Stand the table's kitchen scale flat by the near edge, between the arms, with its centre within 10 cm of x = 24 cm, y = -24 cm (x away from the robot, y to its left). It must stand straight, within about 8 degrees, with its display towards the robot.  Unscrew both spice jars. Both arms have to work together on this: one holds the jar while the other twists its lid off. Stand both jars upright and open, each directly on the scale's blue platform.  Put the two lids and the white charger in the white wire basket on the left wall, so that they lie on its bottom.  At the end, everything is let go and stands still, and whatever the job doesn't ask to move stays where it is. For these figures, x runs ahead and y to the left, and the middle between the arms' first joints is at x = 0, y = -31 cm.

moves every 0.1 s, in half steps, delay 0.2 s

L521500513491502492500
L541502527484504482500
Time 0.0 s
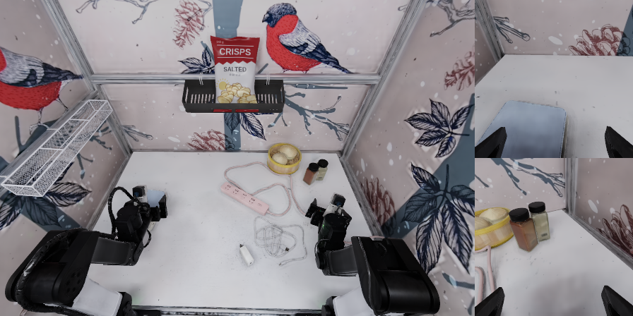C546 R581679359535524591593506463095 L412678369497526597600502503094

L562498539477504475500
L571492545476502470500
L572498535470500470495
L572508526466498472495
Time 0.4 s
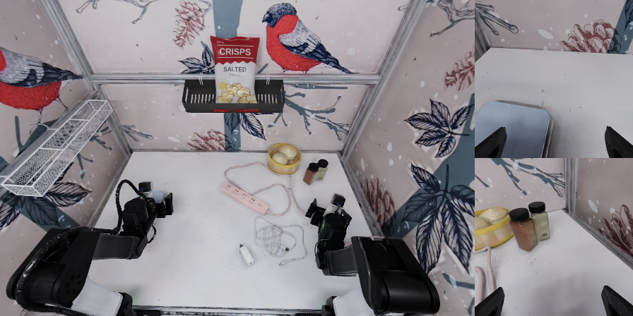C546 R581679359535524591593506463095 L420678374503532595600495499094

L571514517462494473495
L572518512460492475500
L572524507457492478500
L572528501457490480500
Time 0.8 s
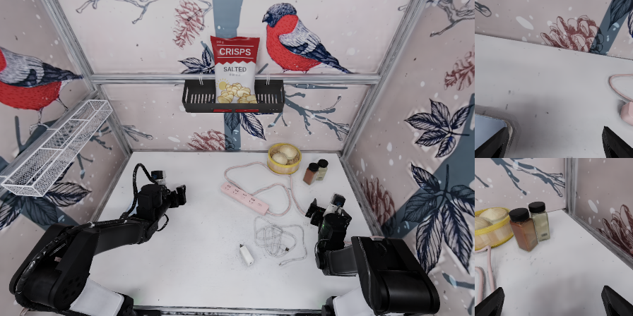C546 R581679359535524591593506463095 L434676379511543590598480497089

L571526494457490483500
L571524488458488486500
L571520483460486489494
L569520478460486492494
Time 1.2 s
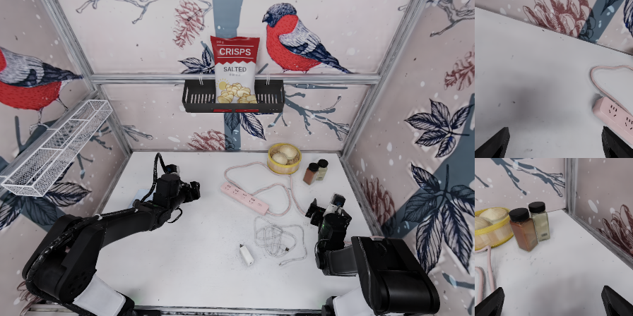C546 R581679359535524591593506463095 L448677380517556581595469502088

L566520470460484495495
L563520467462484496500
L561518462463482500500
L558518459465482502500
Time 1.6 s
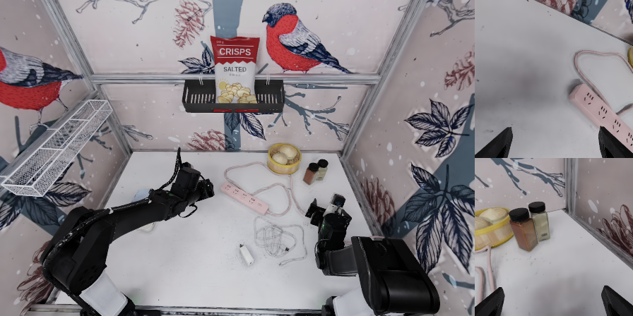C546 R581679359535524591593506463095 L462677378519568571593464509082

L555516453467482504500
L551516449468480507500
L546514445469480509494
L544514442470480510494
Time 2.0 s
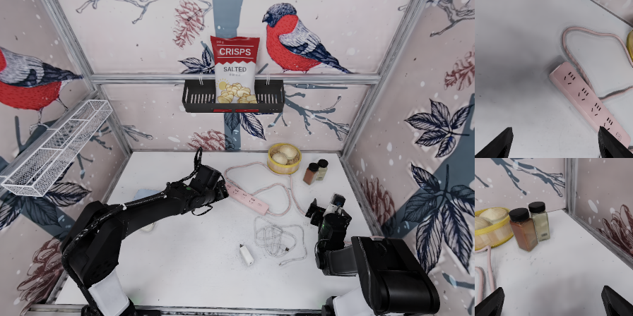C546 R581679359535524591593506463095 L476678372519577561592464518082

L538514436472478514495
L535514433473478516500
L531514429476478519500
L525512426477478520500
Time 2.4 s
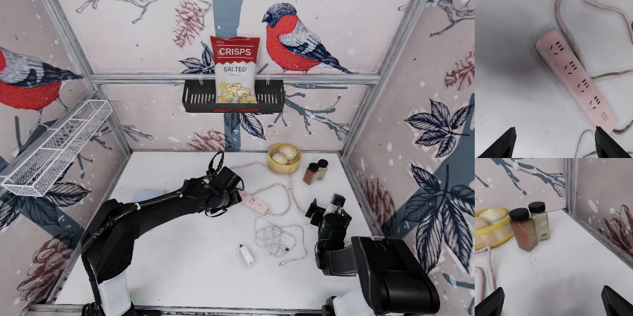C546 R581679359535524591593506463095 L488678364515585551591467527075

L518512425480478523500
L514510424483478526500
L508510421485478527494
L504508419487478530494
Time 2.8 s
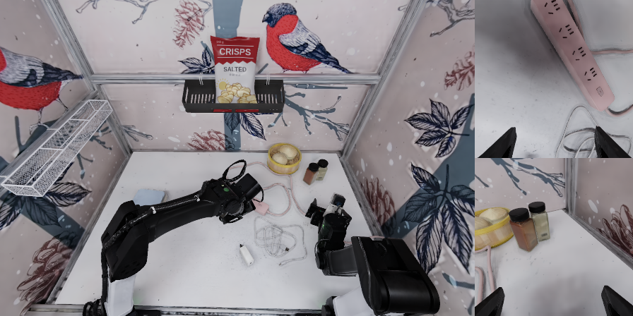C546 R581679359535524591593506463095 L497679353509590543590474535075

L500508418490478530495
L494506418493478530500
L487506417496478533500
L483504421499480533500
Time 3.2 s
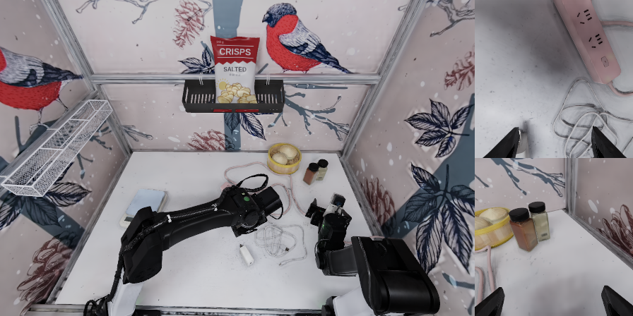C546 R581679359535524591593506463095 L505679340501592538589482542068

L474502446500484528500
L469502452503484528495
L466498458504486527495
L470498462506488528500
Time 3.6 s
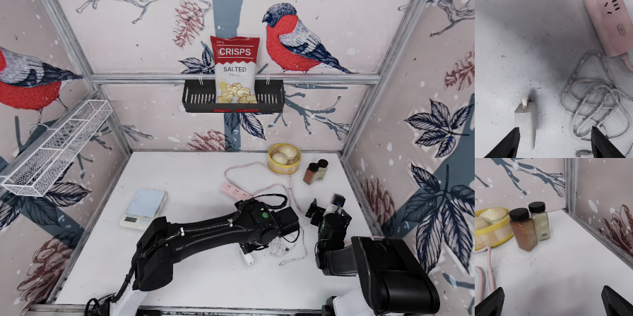C546 R581679359535524591593506463095 L508680327492593536588489547067

L472500466506490525500
L472500469504492524500
L467498476506492523500
L469496483506494523500
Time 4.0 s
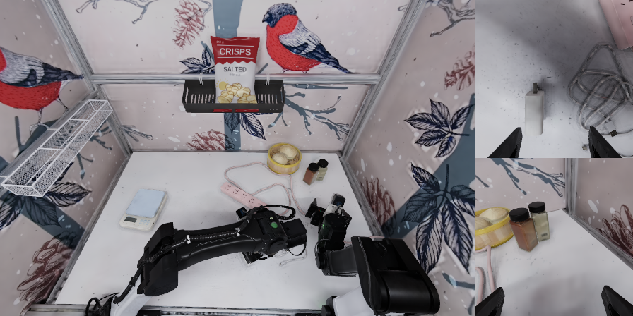C546 R581679359535524591593506463095 L509680321486592537586493551063

L472496483507496521500
L472496483507496521500
L472496483506496523500
L472496486504496521500
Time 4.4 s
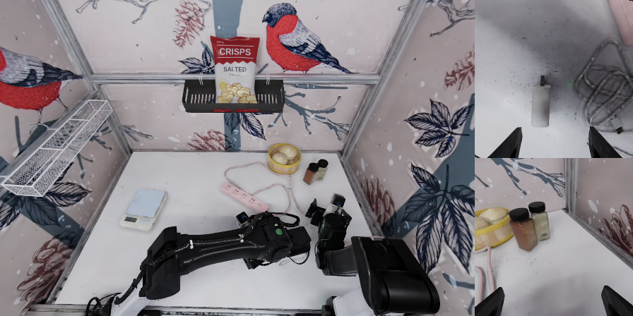C546 R581679359535524591593506463095 L508680318482591537585495553063

L473496493504498518500
L469498497504498518500
L470496502504498518500
L470496502504500518500
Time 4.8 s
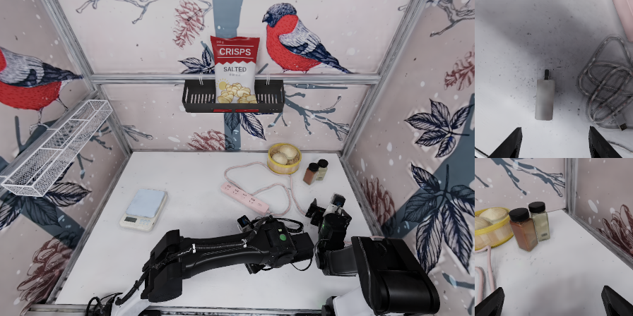C546 R581679359535524591593506463095 L509680316481591538584496554063

L470496502504500518500
L470498502504500518500
L475498500503500517500
L480498500501500513500
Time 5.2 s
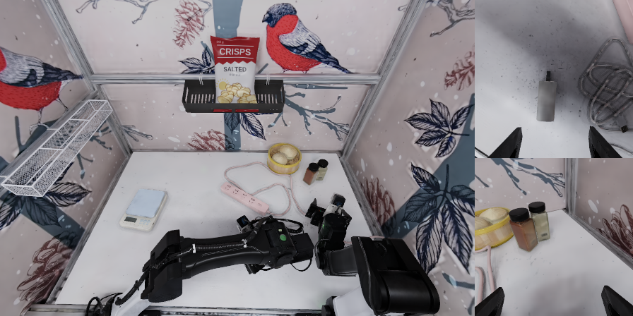C546 R581679359535524591593506463095 L508680316479590538584497554063

L486496500500500508500
L492496500
L497498500
hold
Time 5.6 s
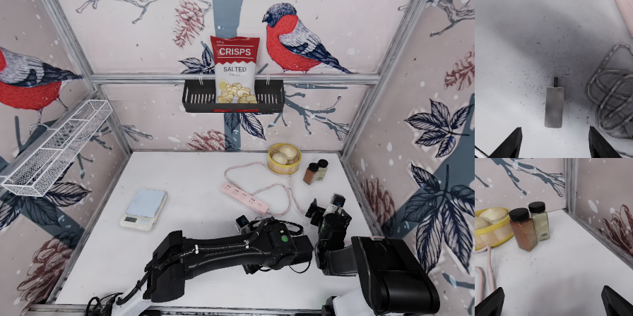C546 R581679359535524591593506463095 L505680316473588539584501554063

hold
hold
L501520504503504500500
L499540510506508503500
L496560513510510504500
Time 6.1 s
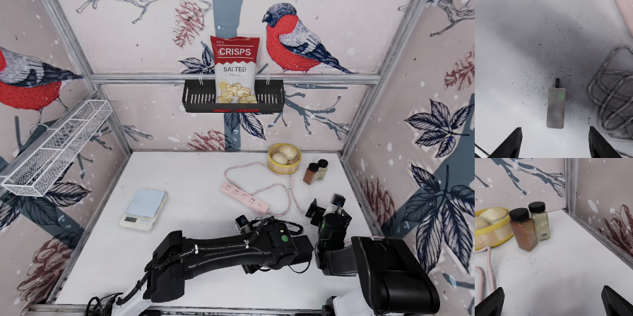C546 R581679359535524591593506463095 L505679316473588540584502554063

L499566516510512501500
L506562517508510497491
L510556516508508494491
L511546514506506491492
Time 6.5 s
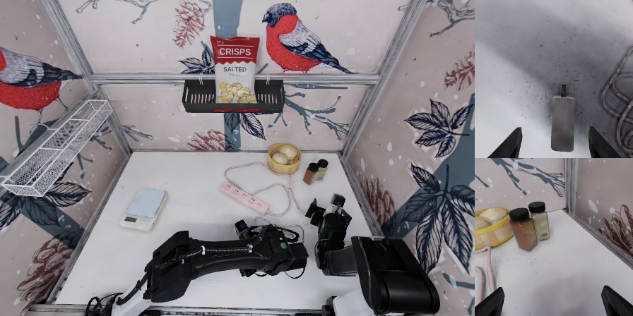C546 R581679359535524591593506463095 L502689317469585543585505552062

L507542513504504493500
L507530510503504494490
L507518507501504496491
L506510506501504499495
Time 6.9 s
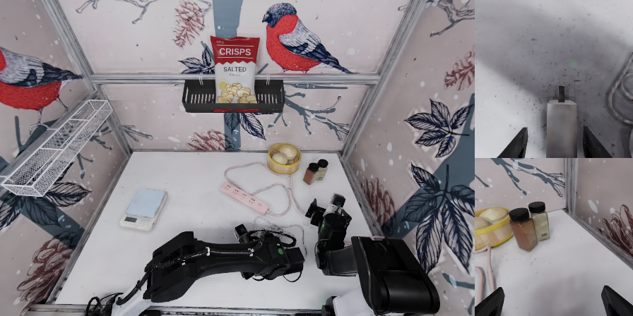C546 R581679359535524591593506463095 L502696318471585545587503550050

L501508504
L500508503
L500508503
L499508501500502500492
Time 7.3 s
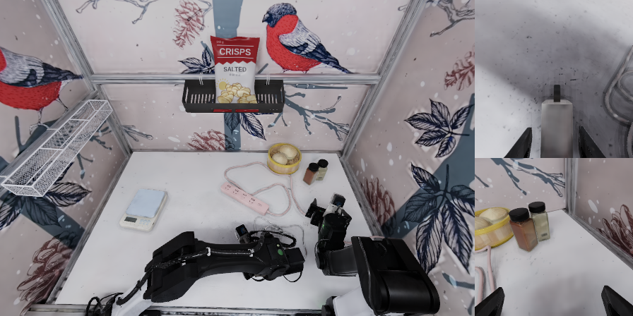C546 R581679359535524591593506463095 L503696318473585546587501549044

L499506501500502500492
L499504501
hold
hold
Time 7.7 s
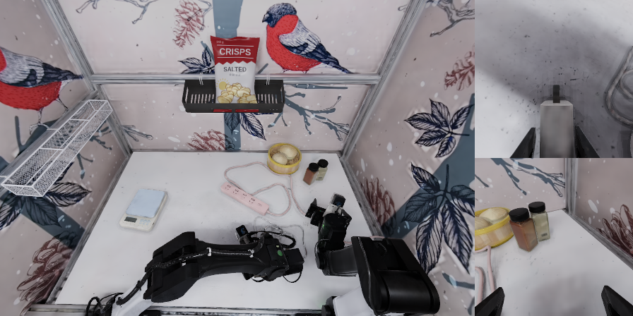C546 R581679359535524591593506463095 L503697318473585546588502548037

hold
L497498500500498500495
L497498500500498500495
hold
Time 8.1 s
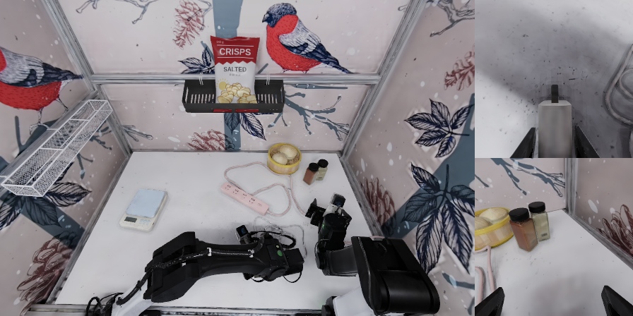C546 R581679359535524591593506463095 L503698318474585546588501548036

hold
hold
hold
L497498500500500500468
L499498501500500500467
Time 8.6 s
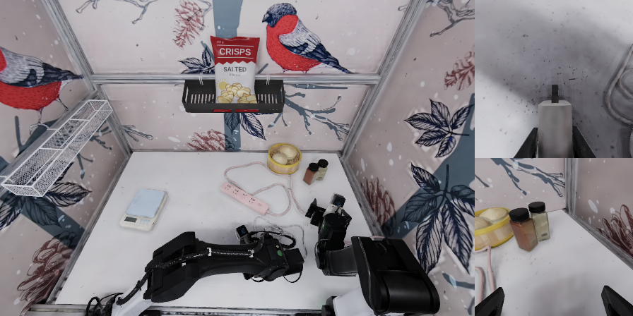C546 R581679359535524591593506463095 L503698318474585546588501548032

L500498500500500500475
L500498500500500500475
L500498500500500500475
L500464503
L500430506
L490394533500498497490
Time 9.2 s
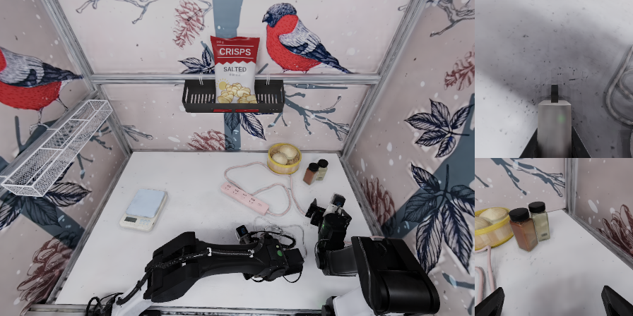C546 R581679359535524591593506463095 L503698318473584546588502548026

L482370555500498492490
L466378571500498492490
L458390574500500492490
L462410567501504493490
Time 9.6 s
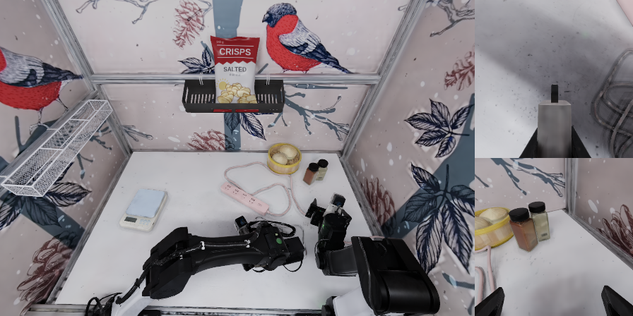C546 R581679359535524591593506463095 L501687324472585545586502550026

L466424560500506494490
L469426560501506493490
L468422561504506490490
L464418560506506489490
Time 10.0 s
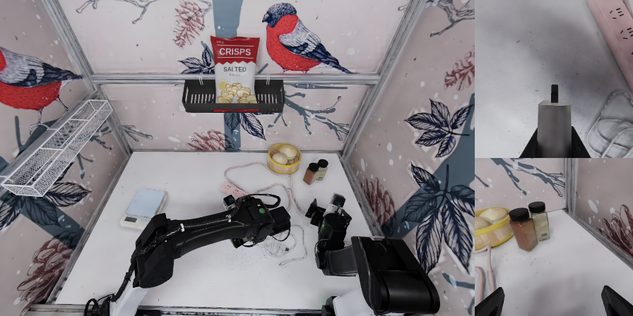C546 R581679359535524591593506463095 L494678335471585543585502553026

L464416557507506487490
L462418555507506487490
L462420555508506489490
L459420555508506489490
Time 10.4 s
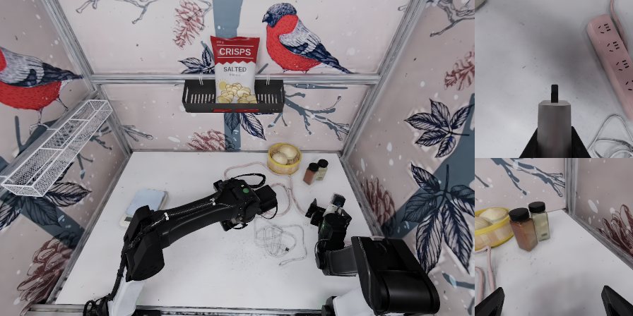C546 R581679359535524591593506463095 L486670345472586543584501554026

L458418554511506489490
L455418548511506489490
L454416547514506489490
L452416546514506489490
